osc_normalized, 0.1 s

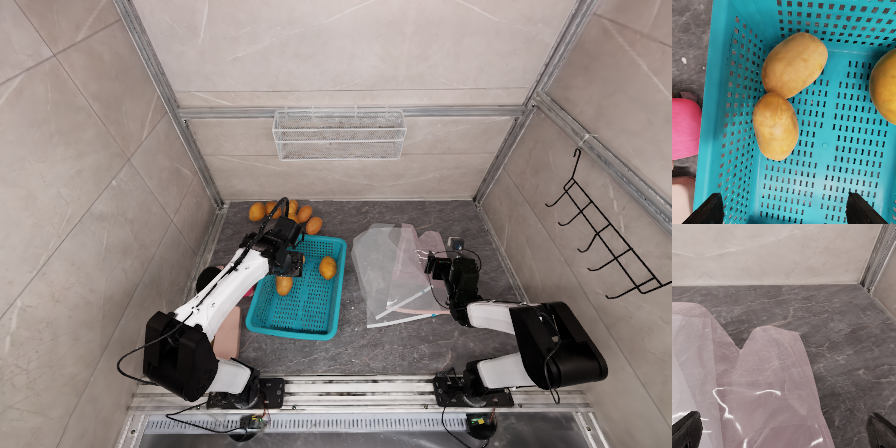R 374 -300 122, 94 -13 -32, -13 -99 5, 92. L 303 218 172, 39 8 -92, 0 -100 -9, 69. Camera -128 60 879, 65 0 -76, -1 -100 -1

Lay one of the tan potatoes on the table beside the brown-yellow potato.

[0.000, 0.000, 0.000, 0.000, 0.000, 0.000, -1.00, 0.000, 0.000, 0.004, -0.002, -0.001, -0.005, -0.49]
